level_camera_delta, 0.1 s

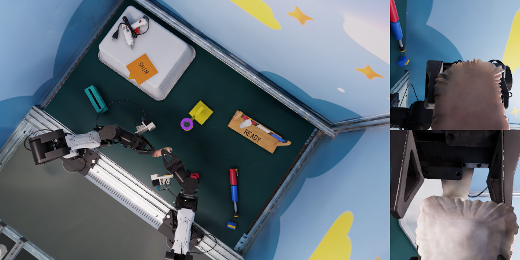R -123 1262 -6, -61 13 78, -3 -99 14, 58. L -173 1271 5, 90 -4 -44, 3 -99 14, 77. Camera 1471, 0 100 7, 100 0 0

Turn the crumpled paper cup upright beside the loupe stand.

R500507502491504505495 L464494519512493499501
